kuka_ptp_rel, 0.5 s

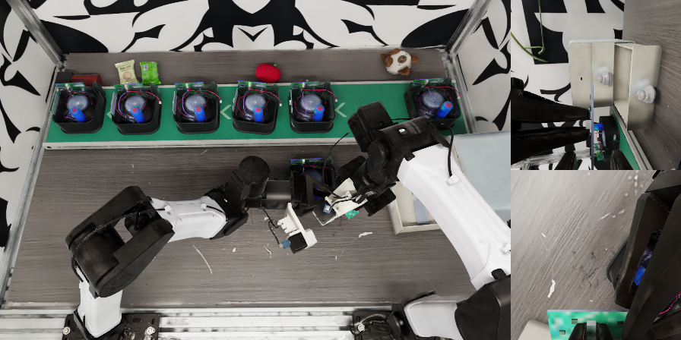R joints 19 85 73 -76 -12 -105, 232 -191 157, -5 20 -98, 83 55 8, 5. L joints -50 116 57 49 40 97, 247 -160 145, -1 -99 -15, 0 15 -99, 23. Camera -17 -20 881, 41 2 -91, -1 -100 -2

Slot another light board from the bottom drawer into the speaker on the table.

R: PTP_REL {A1 0.00, A2 0.00, A3 0.00, A4 0.05, A5 0.01, A6 0.00}
R: GRIP(0.9)
L: PTP_REL {A1 -0.07, A2 0.02, A3 0.04, A4 -0.15, A5 -0.06, A6 0.04}
L: GRIP(0.0)
